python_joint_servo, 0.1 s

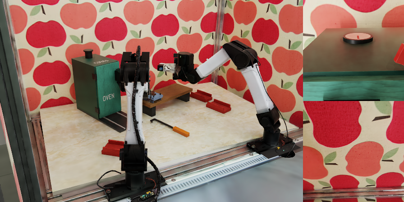R joints 25 119 77 43 46 -90, 559 -178 222, 93 -37 0, 0 0 100, 91. L joints -27 113 64 48 -43 90, 522 166 211, 96 27 -1, -1 0 -100, 60. Camera -699 577 632, 83 -40 -40, -43 -90 0
right.servo_j([0.432, 2.082, 1.336, 0.756, 0.801, -1.573])
right.gripper.move(0.091)
left.servo_j([-0.470, 1.964, 1.123, 0.841, -0.744, 1.570])
left.gripper.move(0.060)

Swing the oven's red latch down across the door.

right.gripper.move(0.092)
left.servo_j([-0.476, 1.960, 1.123, 0.887, -0.760, 1.572])
left.gripper.move(0.074)
